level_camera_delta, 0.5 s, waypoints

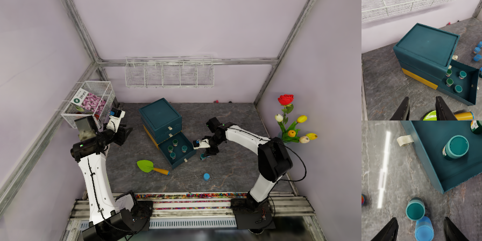R 146 808 411, -40 91 -5, -16 -1 99, 53. L -245 560 402, 40 51 76, 89 -1 -46, 34. Camera 891, 1 78 62, 100 -1 0

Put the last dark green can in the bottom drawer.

R500506491497497502501 L500500500500500500501
